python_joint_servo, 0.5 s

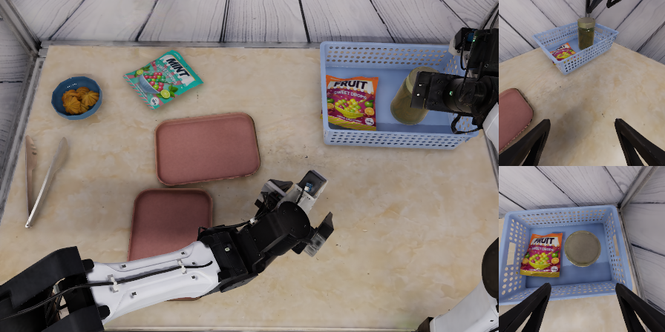R joints -7 105 89 -36 -1 0, 484 -373 180, 60 -8 -79, -13 -99 -1, 85. L joints -63 101 57 11 -19 -12, 267 -101 135, 65 -56 -52, -66 -75 -1, 86. Camera 6 12 856, 42 -1 -91, 0 -100 1
right.servo_j([-0.128, 1.839, 1.550, -0.636, -0.014, -0.006])
right.gripper.move(0.085)
left.servo_j([-1.108, 1.760, 0.989, 0.184, -0.327, -0.214])
left.gripper.move(0.086)

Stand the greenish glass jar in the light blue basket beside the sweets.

right.servo_j([-0.125, 1.801, 1.576, -0.636, -0.010, -0.006])
right.gripper.move(0.086)
